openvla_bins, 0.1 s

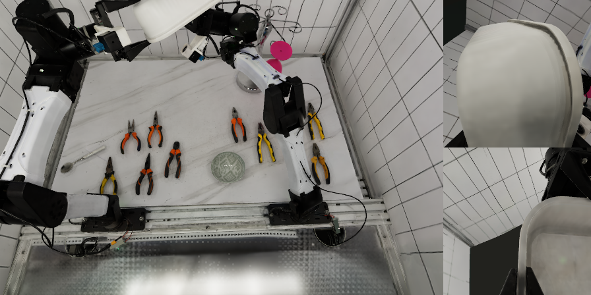R -123 -339 624, -90 3 -43, 36 60 -72, 7. L -174 -275 544, 90 -41 15, 24 76 61, 74. Camera 845, 1 -47 -88

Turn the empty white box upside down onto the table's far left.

128 127 125 132 126 129 98 128 127 126 131 127 129 96
